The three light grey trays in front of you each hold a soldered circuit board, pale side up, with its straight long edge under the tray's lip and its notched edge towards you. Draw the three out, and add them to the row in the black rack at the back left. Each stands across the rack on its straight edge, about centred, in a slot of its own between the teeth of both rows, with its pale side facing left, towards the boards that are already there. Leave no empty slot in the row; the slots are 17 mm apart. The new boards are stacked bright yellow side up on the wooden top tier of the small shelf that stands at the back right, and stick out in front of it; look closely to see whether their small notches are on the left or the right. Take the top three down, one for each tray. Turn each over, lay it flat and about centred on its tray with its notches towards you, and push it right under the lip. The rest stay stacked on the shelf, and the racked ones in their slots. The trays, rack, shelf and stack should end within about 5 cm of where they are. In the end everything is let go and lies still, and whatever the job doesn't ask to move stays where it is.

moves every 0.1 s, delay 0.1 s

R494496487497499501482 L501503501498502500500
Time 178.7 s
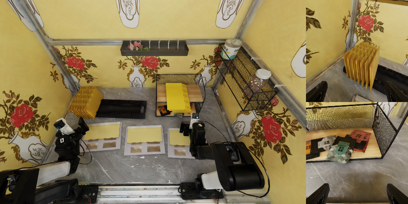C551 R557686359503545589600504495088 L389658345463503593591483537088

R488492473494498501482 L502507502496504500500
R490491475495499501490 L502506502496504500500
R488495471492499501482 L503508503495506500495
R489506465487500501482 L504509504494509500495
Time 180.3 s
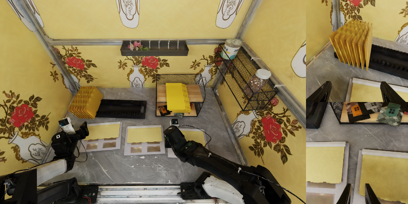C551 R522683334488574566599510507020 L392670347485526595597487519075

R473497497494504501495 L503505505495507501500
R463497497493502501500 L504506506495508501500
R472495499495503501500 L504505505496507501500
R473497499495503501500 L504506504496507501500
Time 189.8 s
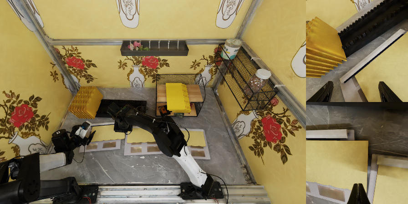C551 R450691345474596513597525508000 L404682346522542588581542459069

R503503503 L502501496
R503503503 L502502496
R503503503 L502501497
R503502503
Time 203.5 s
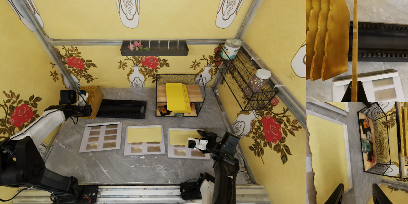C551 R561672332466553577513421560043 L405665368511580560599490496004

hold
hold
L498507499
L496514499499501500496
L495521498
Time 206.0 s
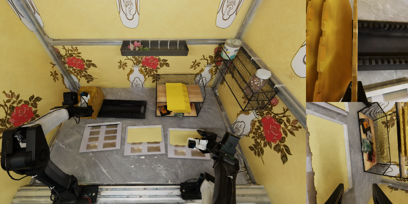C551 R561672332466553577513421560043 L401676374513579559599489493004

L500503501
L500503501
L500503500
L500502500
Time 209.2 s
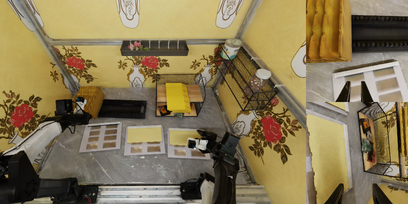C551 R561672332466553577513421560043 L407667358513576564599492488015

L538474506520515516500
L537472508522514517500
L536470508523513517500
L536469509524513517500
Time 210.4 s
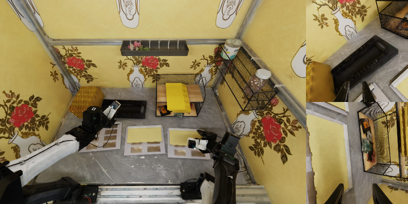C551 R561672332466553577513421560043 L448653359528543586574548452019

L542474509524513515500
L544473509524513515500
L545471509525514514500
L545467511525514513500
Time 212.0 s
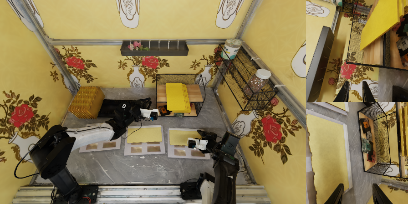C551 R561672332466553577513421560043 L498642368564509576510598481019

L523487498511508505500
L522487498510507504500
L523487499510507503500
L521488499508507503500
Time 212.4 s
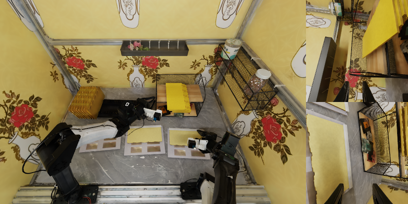C551 R561672332466553577513421560043 L503641369569507572503599488019

L519490498508506503500
L518489498507506502500
L518491498507506503500
L518492498506505503500
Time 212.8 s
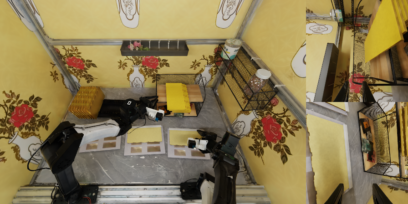C551 R561672332466553577513421560043 L506640370572505570500600493019

L515493498505504502500
L512495497503503501500
L509497498502503501500
L508497498502502501500
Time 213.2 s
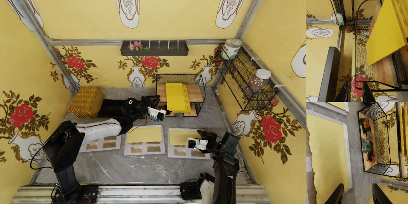C551 R561672332466553577513421560043 L508639370573504568498600496019

L508497498
L508497498
L507497498
L504499499
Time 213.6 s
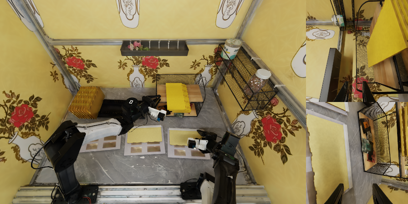C551 R561672332466553577513421560043 L510638369574503567497600498019

hold
hold
hold
hold
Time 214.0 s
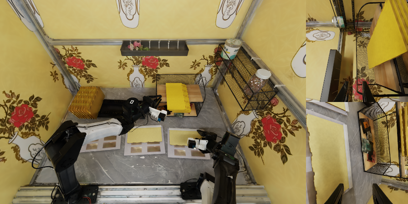C551 R561672332466553577513421560043 L510638369574504567497600498019

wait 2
L502509504501500499500
L505518508
L507526512502501498500
L506526513503501497500
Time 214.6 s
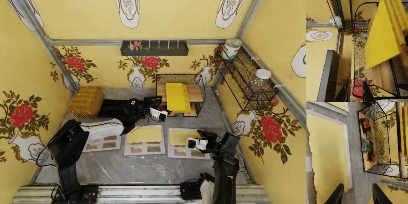C551 R561672332466553577513421560043 L512643370574505567496600497019

L506518512505501496500
L506510512507500494500
L503498510507499494500
L502493507506499495500
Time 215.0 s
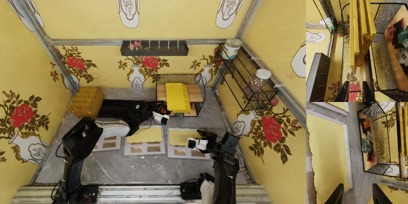C551 R561672332466553577513421560043 L515655373576505565496600497019

L502490505505499496500
L504488505505499496500
L506493504504499497500
L506496503502499498500
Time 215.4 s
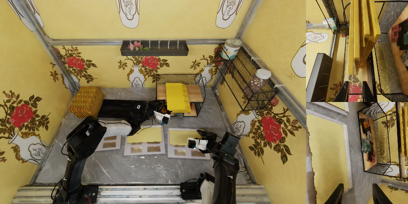C551 R561672332466553577513421560043 L517654375576501565498600500019

L507497501
L508496499
L509497499
L505500501
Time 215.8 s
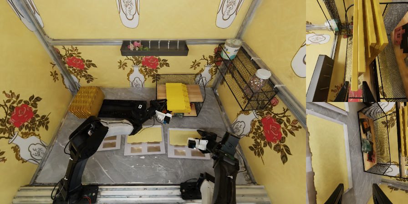C551 R561672332466553577513421560043 L520652375577499564500600502019

L502503502
L499505502
L498504502500497500489
L498503502500497500489
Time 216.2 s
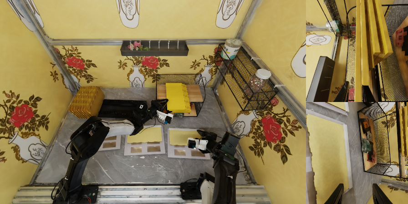C551 R561672332466553577513421560043 L521652375577498564500600502017

L498502502500498500486
L499500501500498500492
hold
L499498501
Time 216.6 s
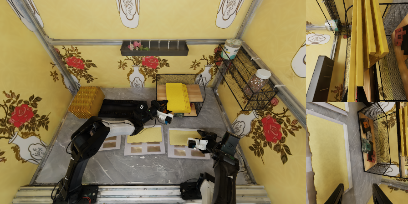C551 R561672332466553577513421560043 L521653375576499565500600502004

L499495501
L499492501
L499493500
L499493500
L499493500
L499493500
L499493500
L499493500
L499493500
L499493500
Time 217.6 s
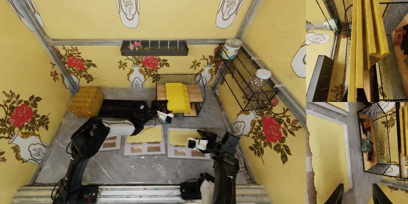C551 R561672332466553577513421560043 L521653375575499566499600502004

L499493500
L499494500
L499494500
L499494500
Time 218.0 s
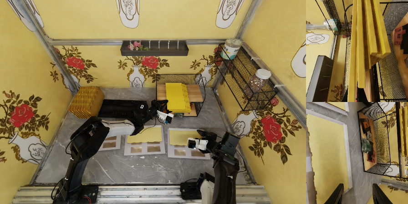C551 R561672332466553577513421560043 L521653375575500566499600501004

L499495500
L499495500
L499495500
L499495500
L500495500
L500496500
L500495499
L500496499
L500496499
L500497499
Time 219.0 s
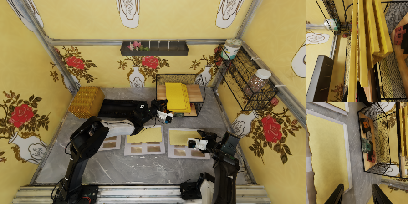C551 R561672332466553577513421560043 L521652375575500566498600501004

L500497499
L500498499
L500497499
L500498500
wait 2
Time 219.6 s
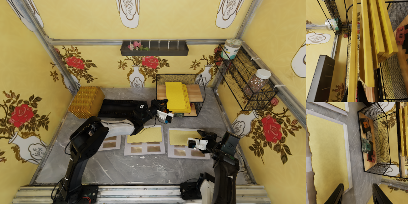C551 R561672332466553577513421560043 L521651375575499566499600502004

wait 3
L499494498
L499488496
L497485487
L496488478
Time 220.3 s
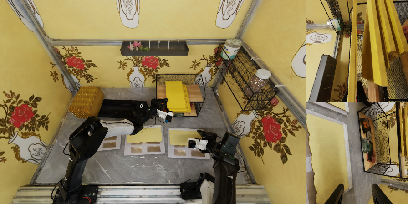C551 R561672332466553577513421560043 L520648375575497566501600503004

L496499465498500502496
L499508458497500503496
L499512458497500503496
R492492496503497500500 L496509460
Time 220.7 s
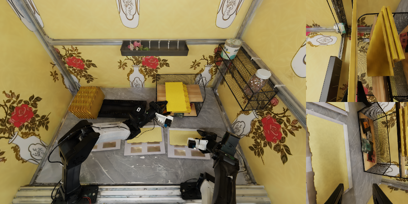C551 R561672332466553577513421560043 L519644364576498565501600503004

R485484491506495501500 L493505461
R479479488508493501500 L491503461
R472476485509490503500 L486502463
R468475483509488504500 L480504464
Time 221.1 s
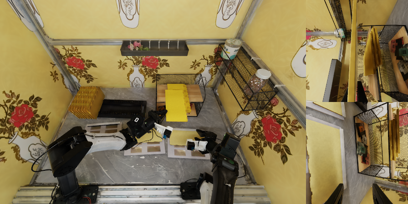C551 R558666331464547581508416553043 L518645350577499564500600502004

R468475482508488505500 L476506469500496501496
R468472481509489505500 L470507474500496501496
R467470481509489506500 L466508479500496501496
R468470482509489506500 L463510482499497501496
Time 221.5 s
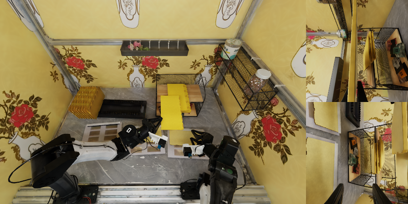C551 R548658326455537581501409542043 L510645338576499565500600502004

R469471483508490506500 L462511484499497502496
R471472485508491505500 L461511485499497502496
R473473487508492505500 L461512487499497502496
R479476492508496504500 L459513488498497502496
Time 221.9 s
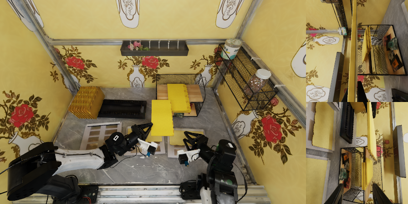C551 R536650319440526576499405532043 L497646331575499566500600501004

R484478497509499503500 L459515488498497502496
R487479500509501503500 L461515487497498502496
R489481504509502503500 L462517487497499503496
R489484507509503503500 L462519486496499504496
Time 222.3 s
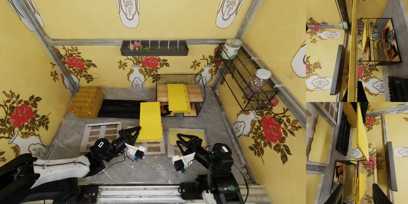C551 R527644315431520569497403524043 L483646327572497569501600502004

R489486508509504503500 L464523486495500506496
R484490510510503503500 L478525490495501507496
R482492513510503503500 L492526496494501507496
R482493515510504504500 L502528500493502508496
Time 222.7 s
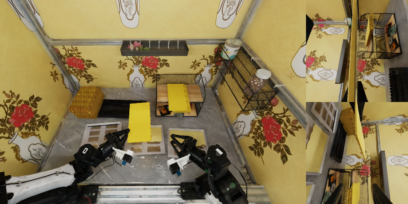C551 R519641312425514564496401516043 L472644322571494570504600504004

R492492516508507504500 L503528501493501508496
R494489515508507504500 L502526501494501507496
R495487513508506505500 L502524501494501507496
R491491510507503504500 L501521501495501506496
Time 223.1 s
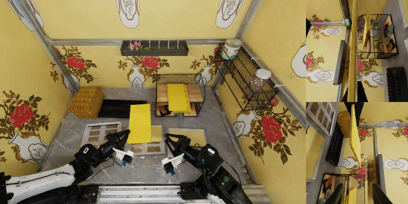C551 R513641314424509564497401511043 L472647322572498570501600502004

R492494509507503503500 L500513501497500504496
R494493508507503503500 L500506500
R494492508507502503500
R494493508507502503500
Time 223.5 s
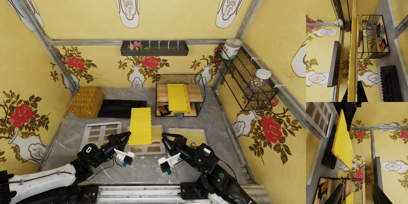C551 R510640315423506563498400507043 L472651322572504569497600498004

R494495507506502502500
R495495505505502502500
R499494505505503503500
R502495506504504503500
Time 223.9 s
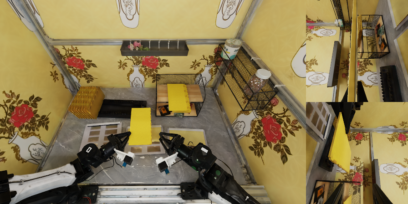C551 R507640315421504562498400504043 L472652322572504569497600498004

R503497506503504502500
R503498505503503502500
R502498505502503501500
R502498504502503501500
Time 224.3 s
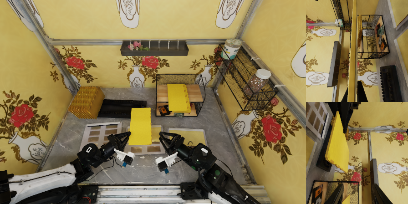C551 R507639315422502562499400502043 L472652322572504569497600498004

R502498504501503501500
R501499502
hold
hold
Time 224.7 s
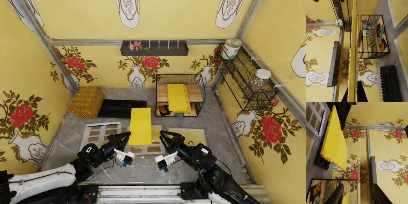C551 R508638317424500565500400501043 L472652322572504569497600498004

hold
hold
R497510506
R494517512499498501500
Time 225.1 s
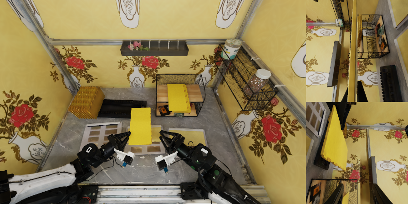C551 R508638317424500565500400501043 L472652322572504570497600498004

R492523517
R491519517500497504500
R488507513503495507500
R487498510504495509500
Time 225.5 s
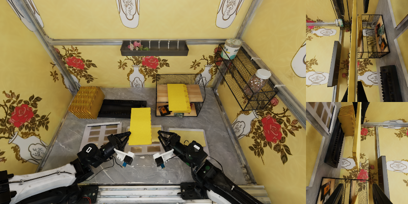C551 R506652323425508566495400507043 L472652322572504570497600498004

R490488506506496509500
R490481502506496509500
R489480500506497508500
R487485499504498506500
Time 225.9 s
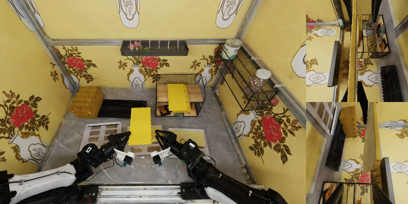C551 R503654326424506565498400506043 L472651322572504570497600498004

R486488498502498505500
R489488500502499505500
R492485502502501505500
R492484503502501505500
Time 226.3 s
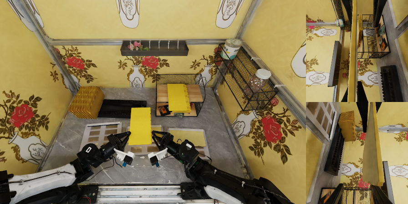C551 R499655325422505562498400505043 L472651322572503570497600498004

R491484503502501505500
R492484504502501505500
R495483504502501505493
R497483504502501505493
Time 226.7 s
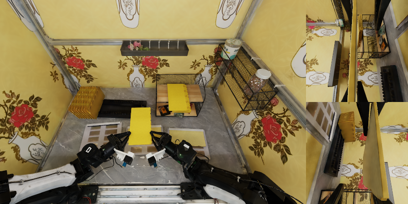C551 R496655324422505562498400505042 L472651322572503570497600498004

R498483504502501504500
R497484503501501504500
R497485503501500504500
R498489502500500503500
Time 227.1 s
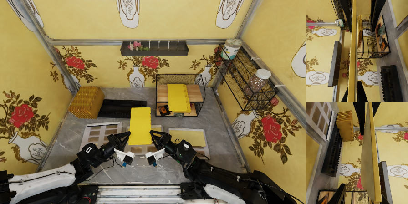C551 R496653325422502563500400504037 L472651322572503570497600498004

R500495501500500502487
R500498500500500501487
R500500500500500500493
hold
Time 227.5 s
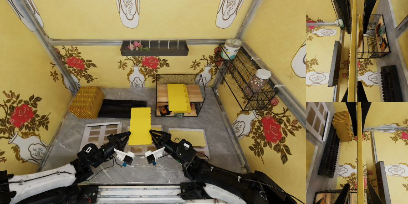C551 R496651325422500563502400503025 L472651322572503570497600498004

hold
hold
R500500500500500500487
R500500500500500500487
R500500500500500500493
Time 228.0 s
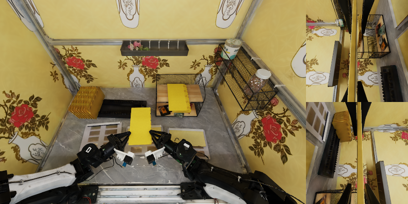C551 R496651325422500563502400503016 L472651322572503570497600498004

hold
hold
hold
R500500500500500500487
R500500500500500500487
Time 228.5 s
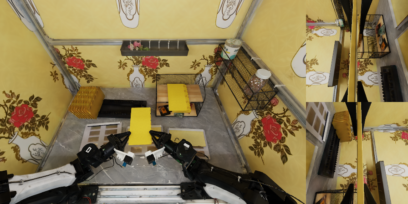C551 R496651325422500563502400503008 L472651322572504570497600498004

hold
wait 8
L500500500500500500518
L500500500500500500518
L500501500500500500514
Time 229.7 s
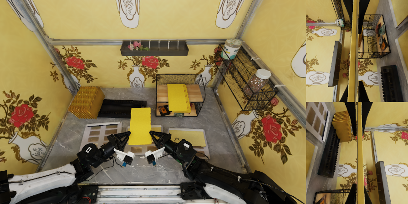C551 R496651325422501563502400504004 L472651322572502570498600499014

L500505501
R500498500 L500506501
L500506501
L487506494
L474506487
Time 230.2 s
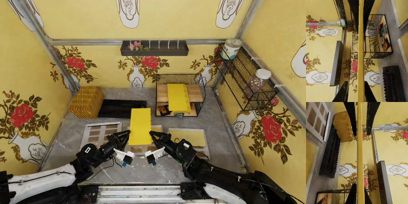C551 R496652325422501563503400505004 L472650322572501570498600500021

L464506483495499501500
L463509485492497501500
R500498500483500514496 L468518490484495502500
R500499500465499529496 L471530494476493504500
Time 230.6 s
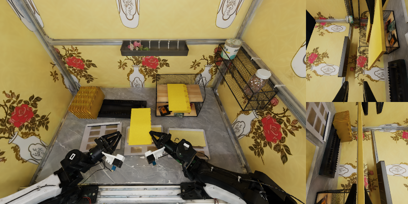C551 R496652325422501563503400505004 L461643317569492572506600505021

R500499500449499542496 L471536499469491504500
R500498500440499549496 L468532501467488503500
R500499500436499553496 L465524501467486500500
R500499500434499554496 L464522499468485499500
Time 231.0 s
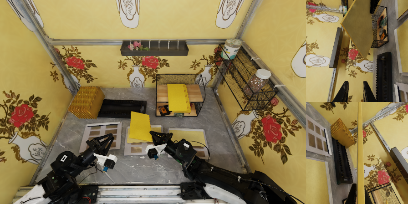C551 R495652325422501563536419546004 L452645315564506577508599486021

R500499500433499555496 L464524498468485498500
R500499500432499556496 L464523497468485498500
R500499500432499556496 L464522495468485497500
R500499500432499556496 L466519493469486496500
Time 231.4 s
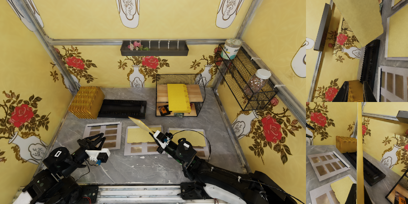C551 R495651324422501563562486577004 L441647316550524583515592464021

R500499500432499556496 L469521491469488495500
R500499500433499556496 L471523490469489494500
R486504502446501543496 L474523489470491493500
R472508503460502530496 L479521488472492492500
